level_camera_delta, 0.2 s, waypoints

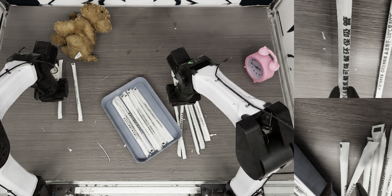R 109 790 254, -8 100 -4, 99 9 14, 27. L -312 803 270, -3 100 -6, 99 4 12, 8. Camera 843, 0 95 32, 100 0 0

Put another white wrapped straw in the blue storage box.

R501506503500503501499 L502475505505501498499
